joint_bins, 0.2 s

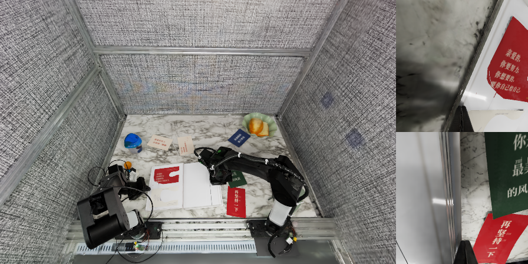R joints 52 103 74 -67 5 50, 196 -83 61, 0 -14 -99, 2 -99 14, 0. L joints 28 74 27 -43 34 -1, 185 293 18, 27 -50 -82, 38 -73 57, 0. Camera -141 52 868, 64 -2 -77, -2 -100 2

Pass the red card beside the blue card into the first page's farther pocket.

127 125 131 123 126 127 0 128 128 128 128 128 128 0
